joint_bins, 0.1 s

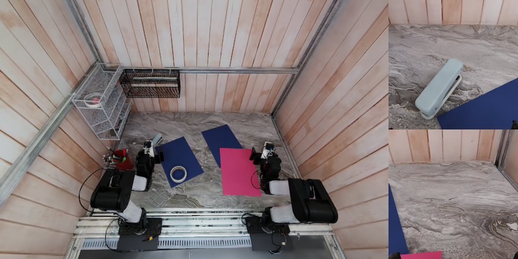R joints -3 83 12 57 7 1, 358 -344 110, 96 -17 -24, -17 -99 1, 90. L joints -5 91 16 60 -4 -3, 381 283 95, 96 -1 -26, 0 -100 3, 90. Camera -115 51 892, 63 -1 -78, -1 -100 0

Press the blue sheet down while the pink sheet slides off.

134 121 142 89 131 133 205 111 134 147 103 114 119 208
